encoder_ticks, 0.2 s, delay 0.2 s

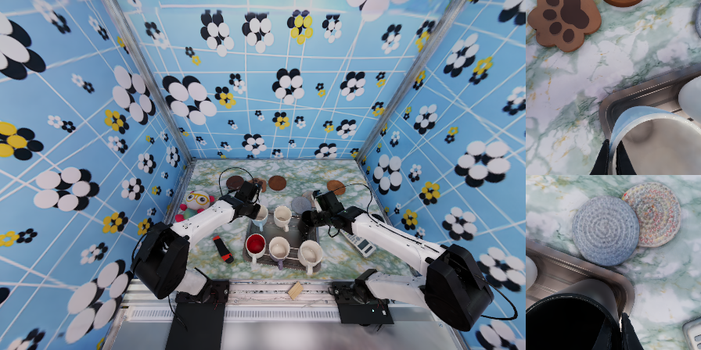R joints 28 77 44 -30 8 14, 284 -178 89, 45 9 -89, 21 -98 1, 8. L joints -31 89 56 -29 -2 -4, 318 121 99, 41 -21 -89, -45 -89 0, 8. Camera -46 67 798, 64 1 -77, 0 -100 -1
2369,2927,2550,1707,2136,2202,8,1697,3057,2684,1719,2020,2007,8

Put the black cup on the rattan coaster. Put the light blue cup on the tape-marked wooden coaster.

2370,2900,2654,1564,2130,2202,0,1698,3042,2788,1587,2022,2008,0
